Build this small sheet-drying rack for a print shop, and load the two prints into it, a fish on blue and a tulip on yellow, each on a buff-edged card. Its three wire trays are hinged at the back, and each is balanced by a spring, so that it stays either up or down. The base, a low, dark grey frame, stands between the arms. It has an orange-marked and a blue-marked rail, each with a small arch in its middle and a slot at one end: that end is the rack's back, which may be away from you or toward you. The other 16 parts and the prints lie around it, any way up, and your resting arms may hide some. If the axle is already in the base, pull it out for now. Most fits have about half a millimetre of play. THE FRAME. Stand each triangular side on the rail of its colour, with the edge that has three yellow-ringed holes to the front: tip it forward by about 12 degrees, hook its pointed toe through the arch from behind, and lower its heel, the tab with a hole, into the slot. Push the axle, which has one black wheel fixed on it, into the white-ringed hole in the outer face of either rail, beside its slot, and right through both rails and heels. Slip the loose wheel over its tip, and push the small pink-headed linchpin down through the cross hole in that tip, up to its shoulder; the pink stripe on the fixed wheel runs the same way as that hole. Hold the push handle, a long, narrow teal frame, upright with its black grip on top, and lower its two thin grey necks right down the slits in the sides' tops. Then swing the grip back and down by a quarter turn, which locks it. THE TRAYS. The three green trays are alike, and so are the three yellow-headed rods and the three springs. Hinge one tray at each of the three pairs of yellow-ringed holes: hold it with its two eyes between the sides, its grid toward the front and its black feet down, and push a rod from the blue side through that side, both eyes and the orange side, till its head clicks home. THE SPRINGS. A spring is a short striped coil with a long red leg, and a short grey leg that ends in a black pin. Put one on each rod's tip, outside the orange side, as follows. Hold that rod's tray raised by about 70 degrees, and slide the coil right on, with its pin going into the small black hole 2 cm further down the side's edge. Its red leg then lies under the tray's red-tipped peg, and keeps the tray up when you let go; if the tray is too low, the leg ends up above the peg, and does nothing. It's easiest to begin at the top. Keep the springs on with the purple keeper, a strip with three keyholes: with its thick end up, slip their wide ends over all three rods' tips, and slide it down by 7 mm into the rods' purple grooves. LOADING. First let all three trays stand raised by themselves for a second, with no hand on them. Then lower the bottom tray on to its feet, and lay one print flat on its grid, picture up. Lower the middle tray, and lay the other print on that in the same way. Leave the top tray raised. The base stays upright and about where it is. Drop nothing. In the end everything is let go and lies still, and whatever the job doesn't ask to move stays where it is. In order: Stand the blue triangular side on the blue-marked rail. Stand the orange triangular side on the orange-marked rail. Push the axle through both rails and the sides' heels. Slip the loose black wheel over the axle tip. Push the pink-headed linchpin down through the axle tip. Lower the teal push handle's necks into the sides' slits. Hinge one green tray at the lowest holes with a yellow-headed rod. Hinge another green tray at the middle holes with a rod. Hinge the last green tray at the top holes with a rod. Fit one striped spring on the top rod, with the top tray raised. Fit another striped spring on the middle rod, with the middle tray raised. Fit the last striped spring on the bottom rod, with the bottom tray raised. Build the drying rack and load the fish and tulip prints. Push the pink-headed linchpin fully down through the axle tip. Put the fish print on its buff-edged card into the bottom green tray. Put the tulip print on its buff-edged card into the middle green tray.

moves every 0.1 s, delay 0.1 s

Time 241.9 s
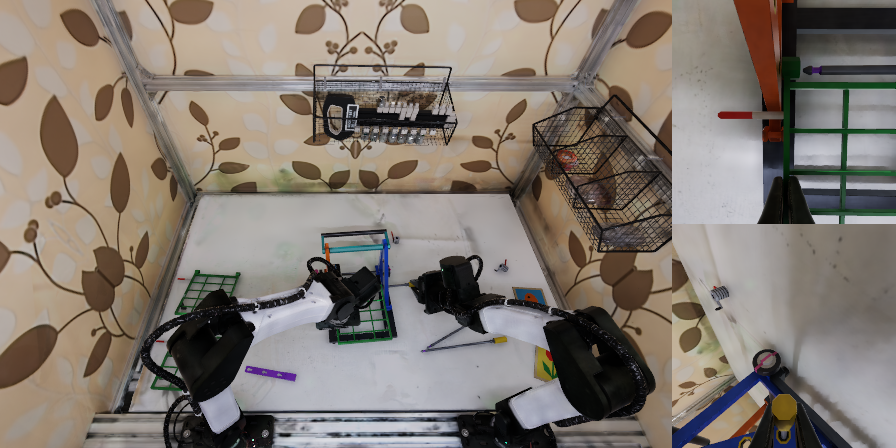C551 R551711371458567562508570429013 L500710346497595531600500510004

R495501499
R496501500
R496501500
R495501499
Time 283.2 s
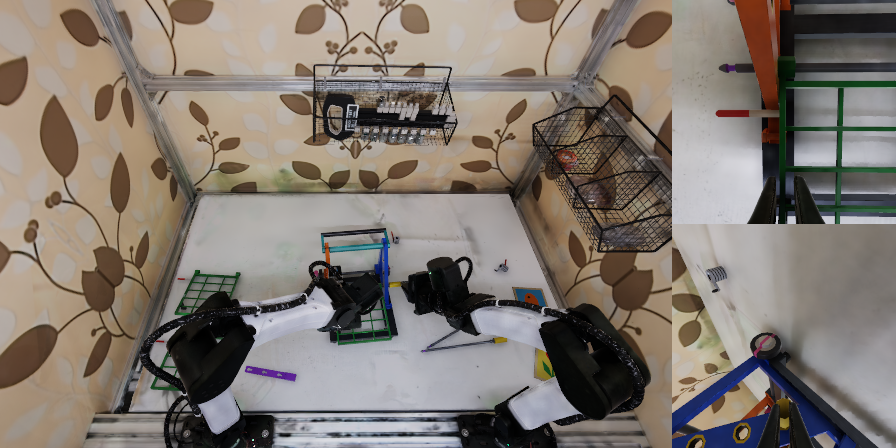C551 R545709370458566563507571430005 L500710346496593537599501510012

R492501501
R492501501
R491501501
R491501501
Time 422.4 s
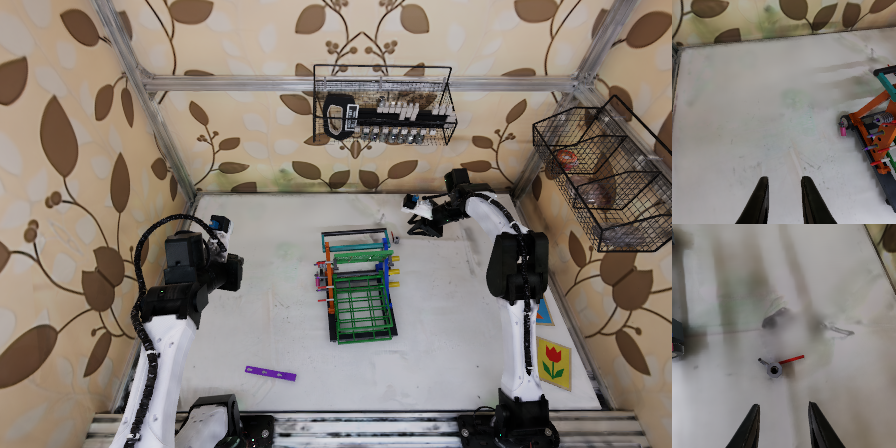C551 R556710416435574518519493598033 L443666360516565574598496482022

R502514493493500506500 L495491498503498504500
R501507493494500505500 L495491498503498504500
R501506493494500505500 L495491498503498504500
R501507493494500505500 L495491498503498504500
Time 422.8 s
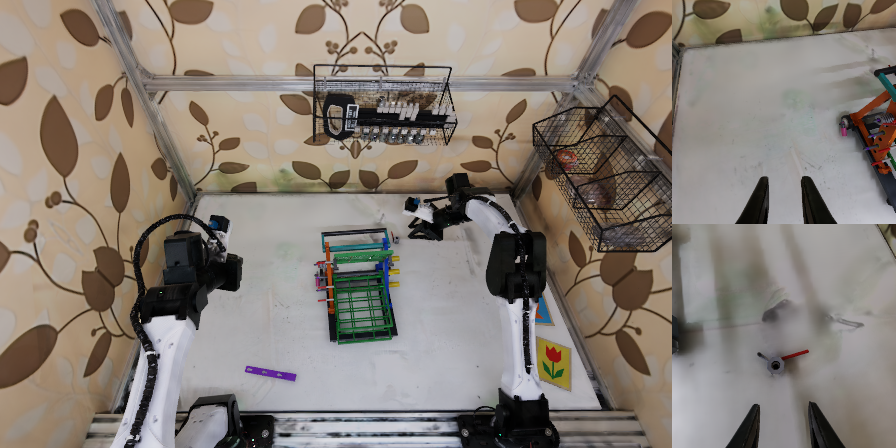C551 R556712416434573517519495598033 L443666360515565575598497483022

R501507493494500505500 L495491498503498503500
R502507493495500504500 L496492499502499503500
R501505494496500502500 L498494499
R500502495497500501500 L499497500
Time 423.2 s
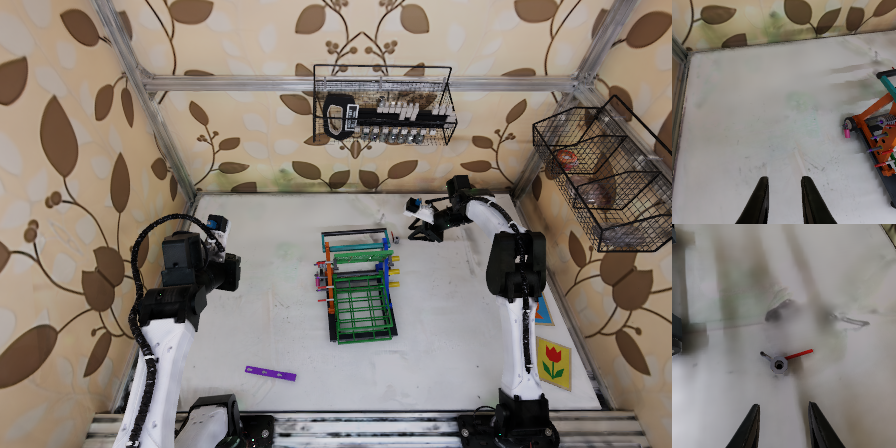C551 R556713416432572515520498598033 L442664360513563576599499484022

R499502496
R499502497
R500502499
hold
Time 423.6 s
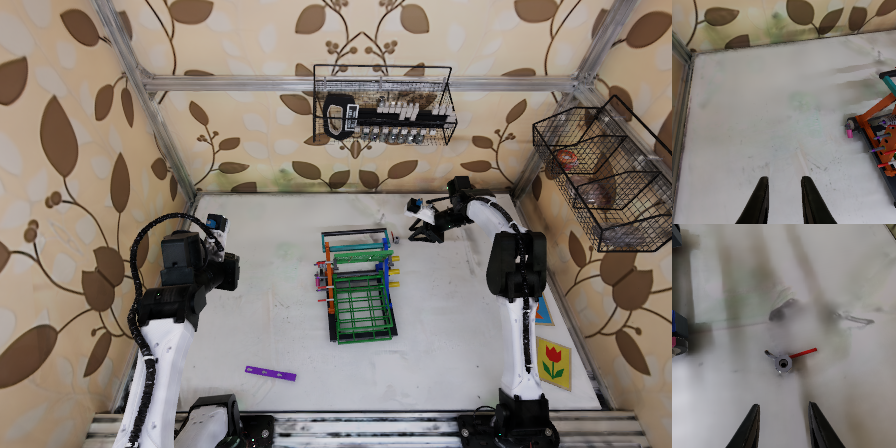C551 R556713415431572514520500598033 L442664360512564576599500484022

hold
hold
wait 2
R493506508505500500500
R485512516510500501500
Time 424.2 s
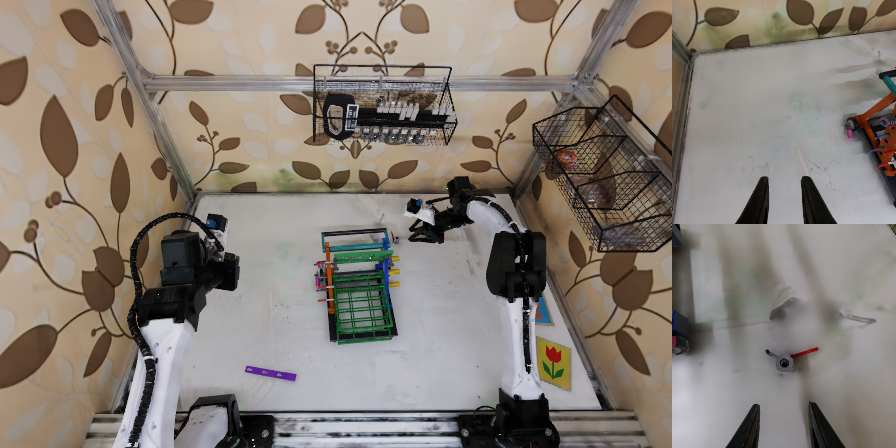C551 R556714415431572514520500598033 L442664360512564576599500484022

R479522515509500501500
R473525513507500501500
R473522507504499500500
R478518503502499500500
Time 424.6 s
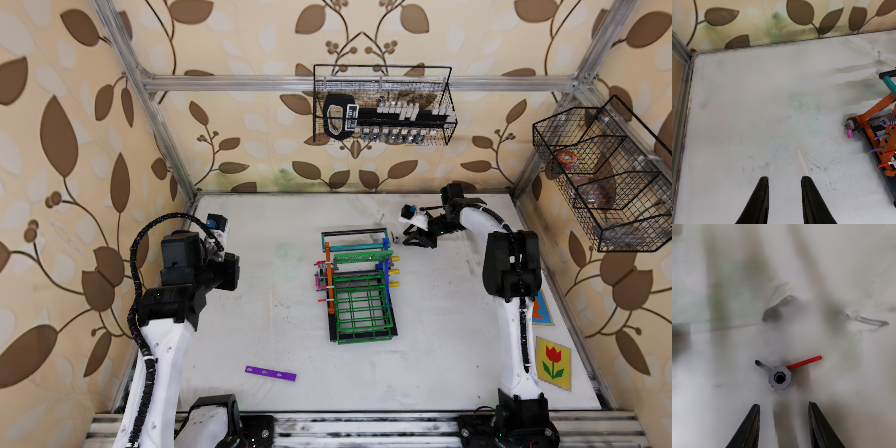C551 R549723415430570515519498598033 L442664360512564576599500484022

R488508504
R495502506
R498502505
R498503504
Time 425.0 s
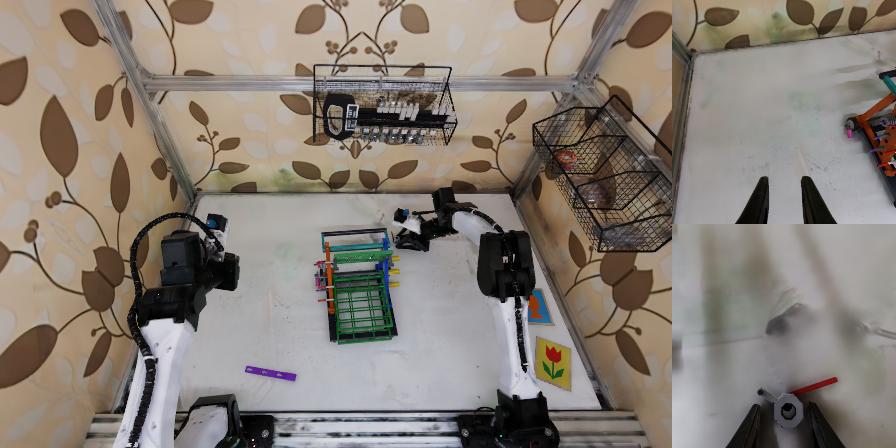C551 R548724416430570515519498598033 L442664360512564576599500484022

R498503503
R498503503
R498503503
R498503501
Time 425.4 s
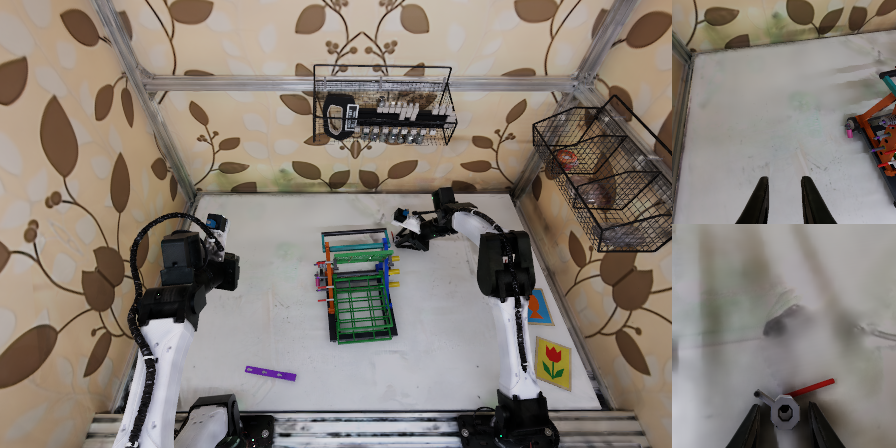C551 R547724417430569516519497598033 L442664360512564576599500484022

R499503501
R500503500
R501503499
R501503499
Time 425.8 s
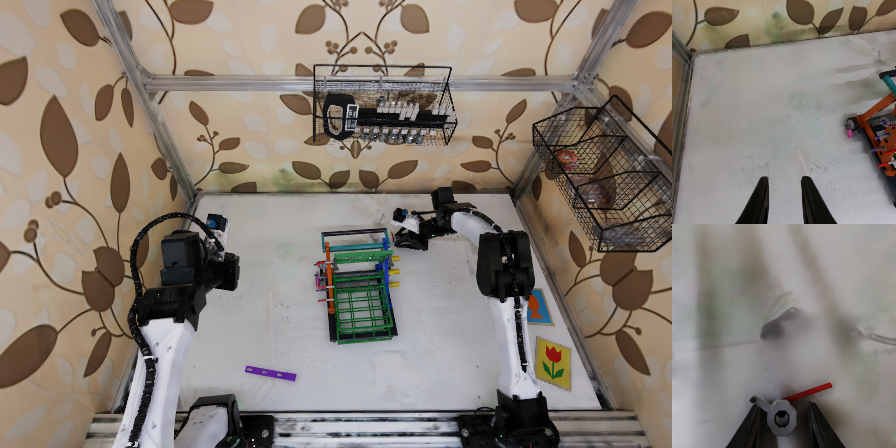C551 R547724417430569517519496598033 L442664360512564576599500484022

R501503499
R501503499
R501503499
R500502499499500499467
R499502499500500500467
R500501500500500500484
R500502499500500500484
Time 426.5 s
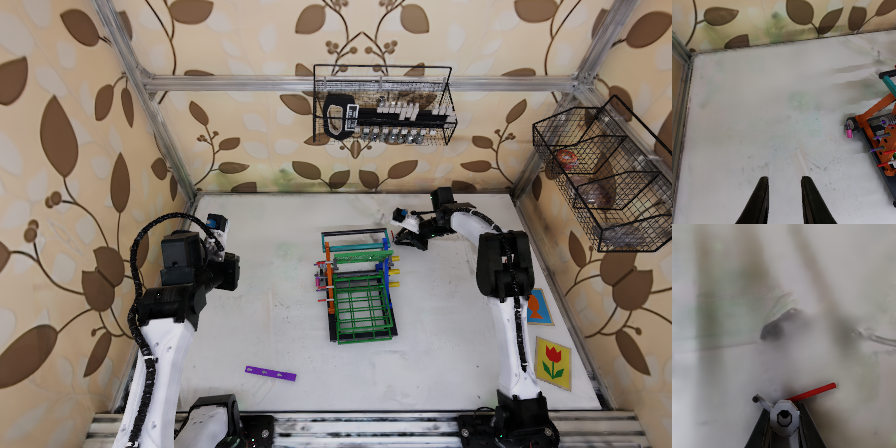C551 R547724417430569517519495598016 L442664360513564576599500484022

R500502499499500500485
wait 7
R500494492497498500490 L510505505500512503478
R501488485495496499490 L521510511499524506478
R512482470493490499490 L532520519498536508493
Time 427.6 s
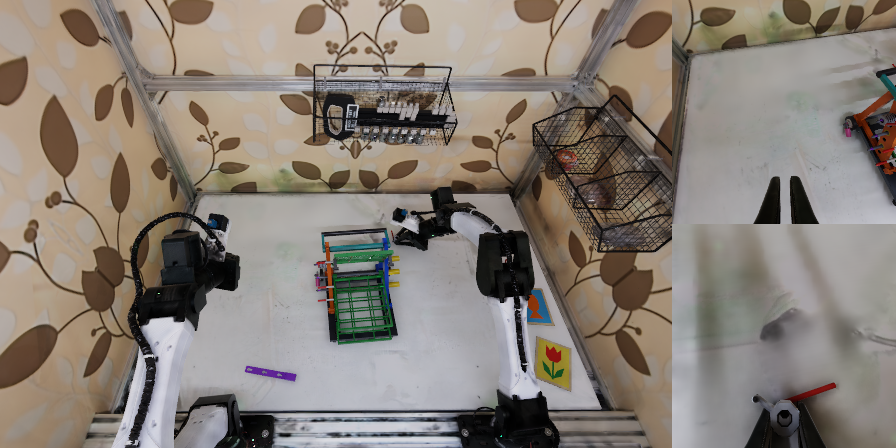C551 R547724415430570514517497598016 L445666362520566572596501473000

R524476458493484499490 L539526525499544509500
R537472451494481502490 L543534526501549506500
R547467448495481505490 L546536526503553503500
R546472460497487506490 L547539523507553499500
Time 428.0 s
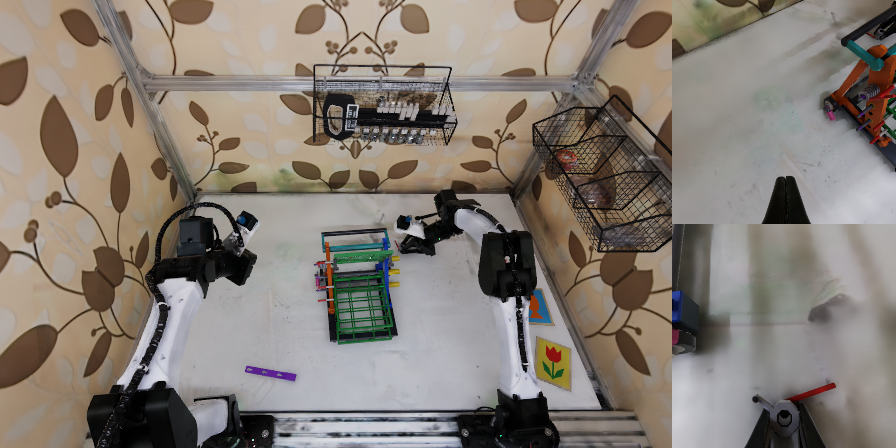C551 R554723405430572499502504600016 L454678370542572555579501439000

R538477473500492506490 L548541521509554495500
R521487488502497505490 L547545515512552489500
R509495497503500504490 L546546512514550484500
R503494498502501503490 L542550507514543481500
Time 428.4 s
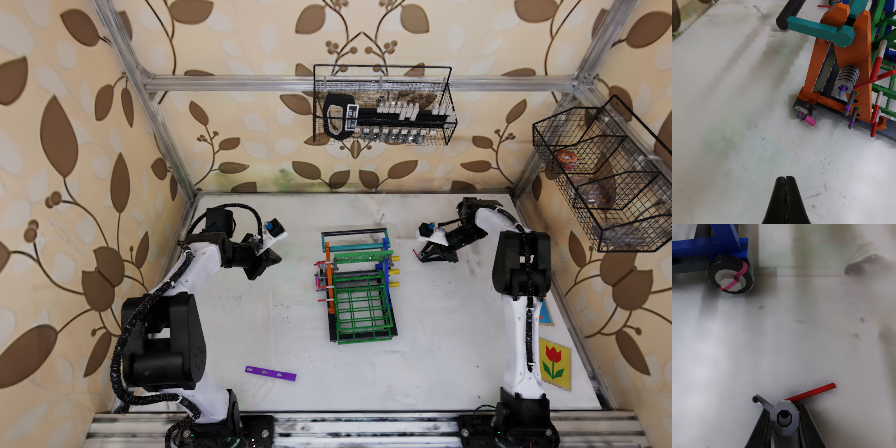C551 R564723400428569494497506600016 L466696378568567530541500409000

R502493497500501502490 L539551504514538479500
R503493497 L533547501510526482500
R503493497 L527543500505517486500
R503493497 L522532492500509491500
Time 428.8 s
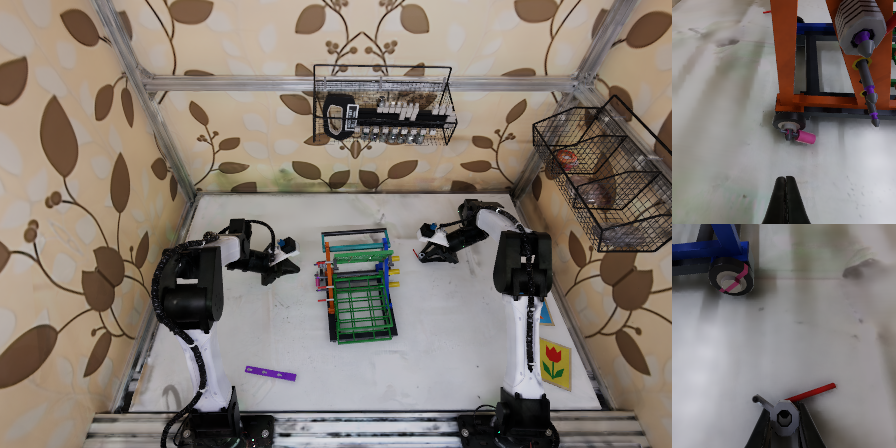C551 R564724400427568495498505600016 L475715381583554512513503401000

R503493497 L519525488495504494500
R502493497 L513514487495502496500
R503493497 L508509485493501496500
R502493497 L505508484492501496500
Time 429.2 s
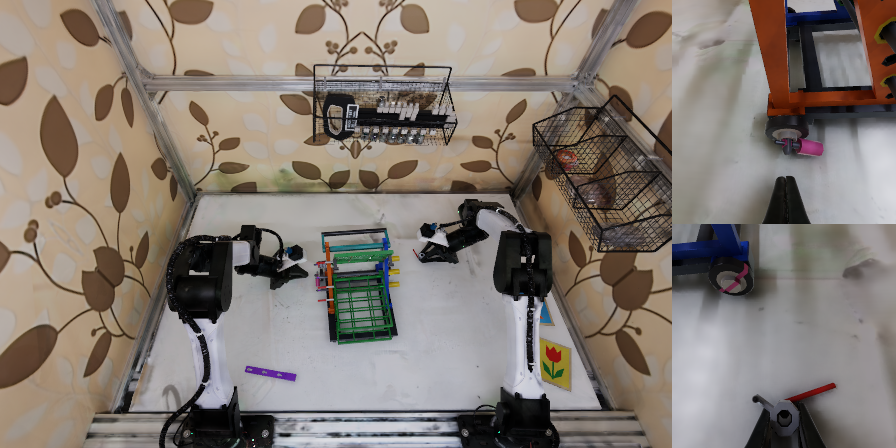C551 R564724400427568495498505600016 L479719383584553511509506401000

R502493497 L504508484491500496500
R502494498 L504508483491500496500
R502494499 L504508483491501496500
R501494500 L503507485492501497500
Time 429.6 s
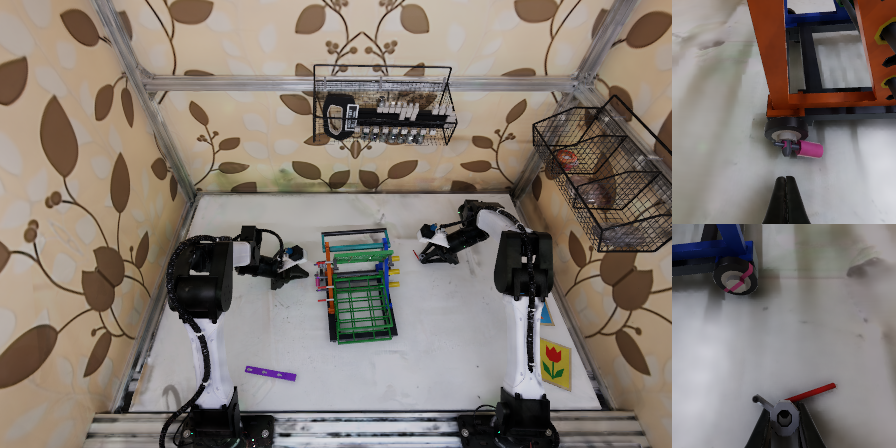C551 R564723399427568494498506600016 L479720381585552510509504401000

R500494501 L502504490494501498500
R499495502 L501501493497500499500
R499495503 L501500495
R499495504 L501500497
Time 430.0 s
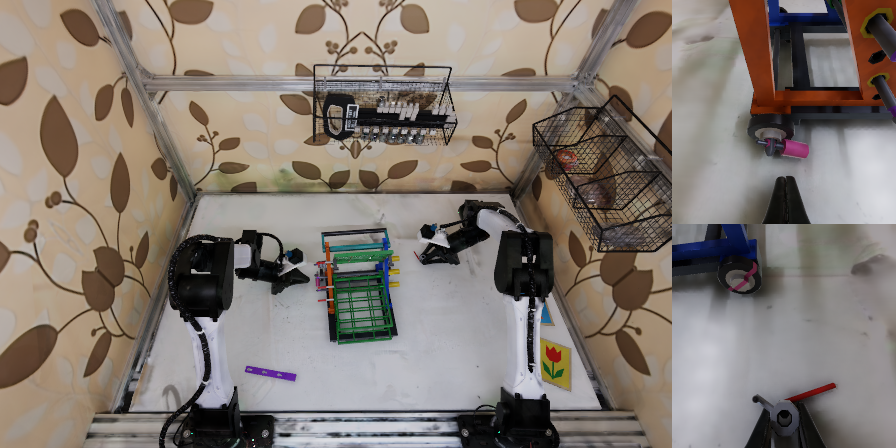C551 R565723398428569493497508600016 L480722378586550507509498400000

R499495504 L500498501
R499495504 L500497503
R498495504 L499497503
R499495504 L500497503
R498496503 L499497503
R499496504 L499497503
R499496503 L500497503
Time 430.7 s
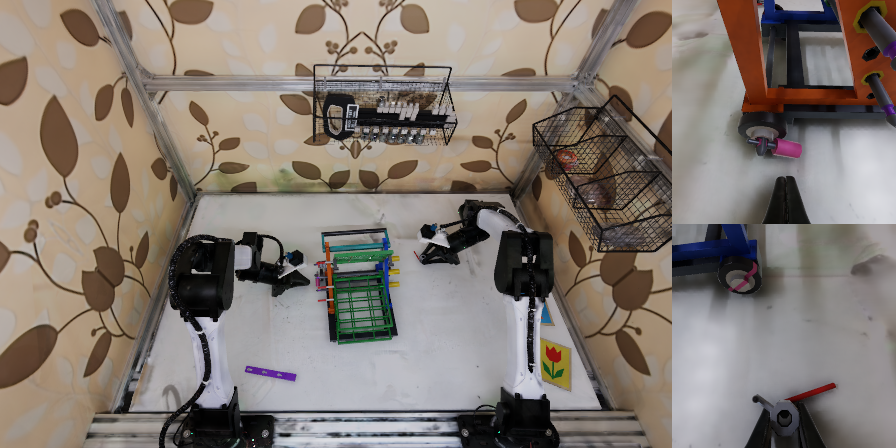C551 R565723398428569493497507600016 L480722378586550506509497400000

R499497503 L500497503
R499498503 L499497503
R499498502 L499497503
R499498502 L499497503
L500497502
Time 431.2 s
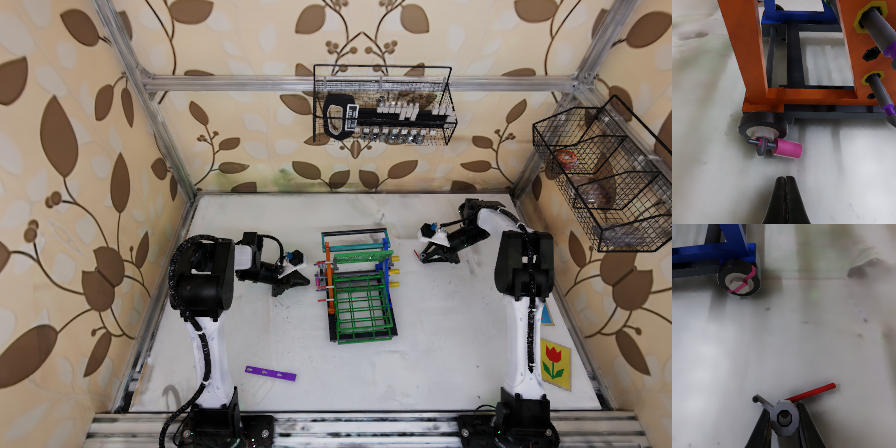C551 R565722399428569494498506600016 L480722378586550506509497400000

L500497502
L500498502
hold
hold
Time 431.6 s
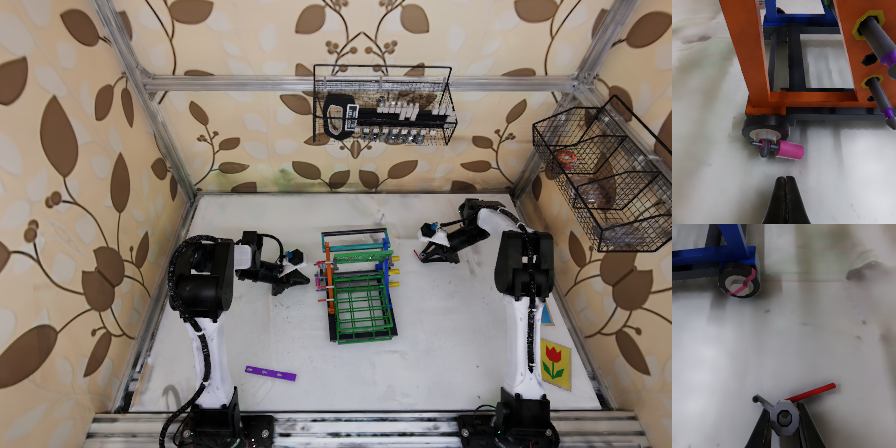C551 R564722399427568494498506600016 L480721378586550507509499400000

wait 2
R500503500
R500505501
R500507501
R500509500
R500511500
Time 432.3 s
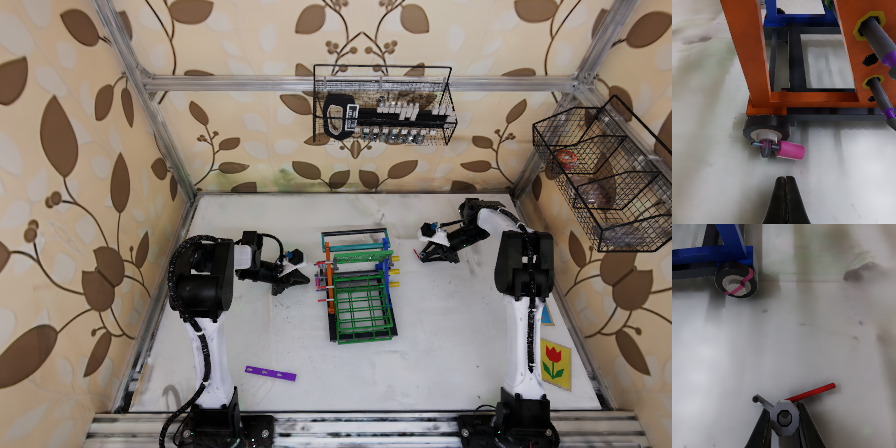C551 R564722399427568495498505600016 L480721378586550507509499400000

R499513499
R499515497
R499517496
R500517495497500500490
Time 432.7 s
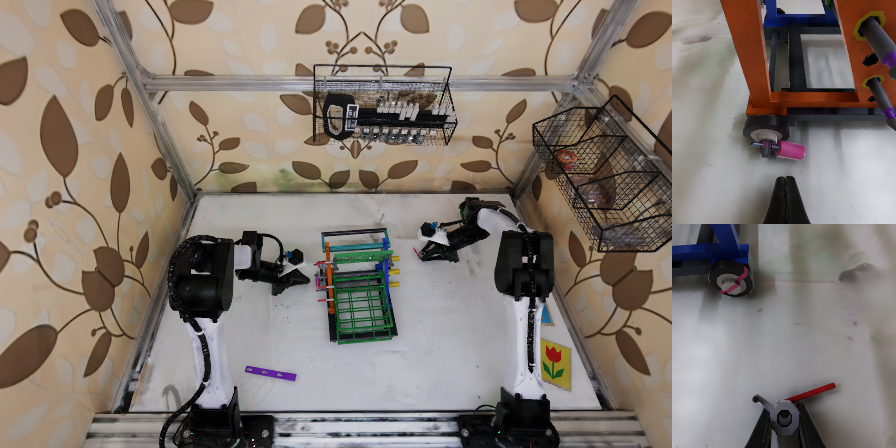C551 R564722401427569497498502600016 L480721378586550507509499400000

R500517493496500500490
R500517492495500500490
R499516492495500500490
R499516492495500500490
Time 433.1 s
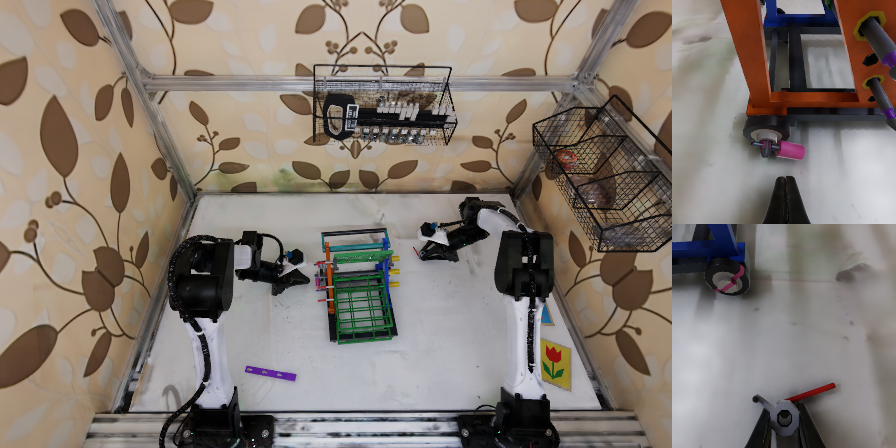C551 R564722401427569498498501600016 L480721378586550507509499400000

R500516492495500500490
R500515492495500500490
R500513494496500500490
R500511496497500500490
